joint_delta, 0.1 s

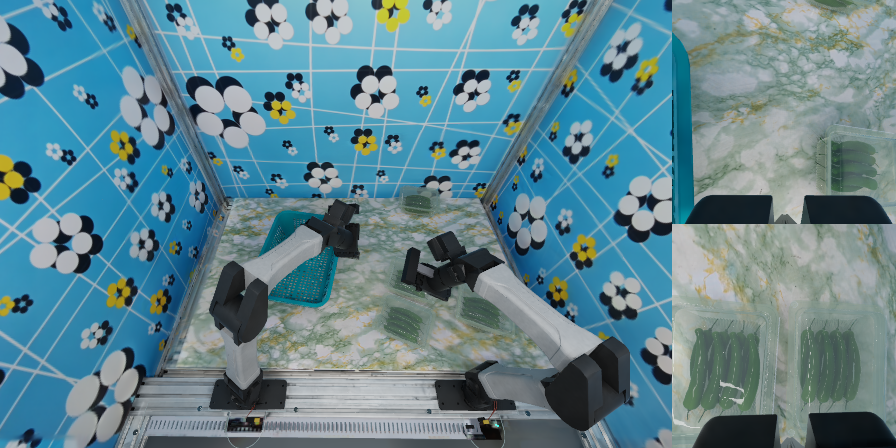R joints 24 74 61 -57 -9 -48, 235 -208 132, 25 28 -93, 94 -31 15, 0. L joints -35 107 90 -36 9 -27, 353 2 141, 40 -48 -78, -28 -88 39, 0. Camera -123 60 875, 64 1 -77, 0 -100 -1

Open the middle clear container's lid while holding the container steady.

R558520475538574579500 L495537475656614407500
